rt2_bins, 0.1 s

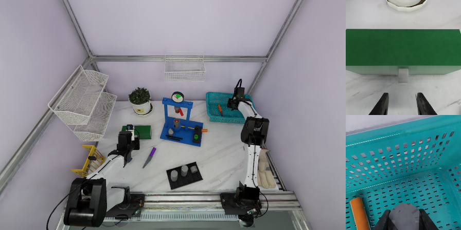R 626 -413 77, 61 -23 -75, -36 -93 0, 36. L 326 294 81, 74 1 -67, 1 -100 0, 35. Camera -117 57 869, 63 -1 -77, -1 -100 0

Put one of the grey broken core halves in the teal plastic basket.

0 128 128 125 128 129 128 171 128 128 128 128 128 128 161
